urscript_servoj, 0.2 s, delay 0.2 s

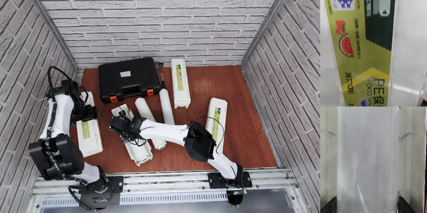R joints 68 134 114 -50 17 37, 240 175 53, 37 19 -91, 47 -88 1, 73. L joints 15 88 76 -74 0 -3, 269 377 143, 5 3 -100, 31 -95 -1, 88. Camera -98 44 878, 51 -3 -86, -4 -100 1
servoj([1.1952, 2.3435, 1.9925, -0.8767, 0.2888, 0.6500]) # right
rq_move(63) # right
servoj([0.2693, 1.5360, 1.3257, -1.2966, -0.0057, -0.0563]) # left
rq_move(25) # left

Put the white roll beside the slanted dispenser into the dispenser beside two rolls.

servoj([1.1987, 2.3428, 2.0537, -0.9466, 0.2921, 0.6525]) # right
rq_move(46) # right
servoj([0.2601, 1.5333, 1.3230, -1.2973, -0.0073, -0.0625]) # left
rq_move(132) # left
